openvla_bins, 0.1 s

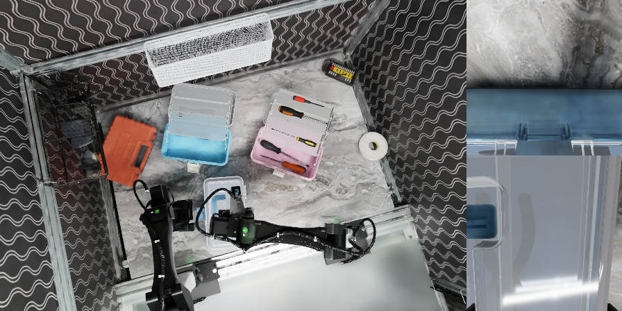R 3 211 1098, -14 -10 99, 99 -6 13, 78. L -144 218 1110, 46 11 88, -8 -98 16, 60. Camera 1246, 0 -17 -98

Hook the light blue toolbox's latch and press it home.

128 128 128 128 128 128 207 128 128 128 129 129 128 164
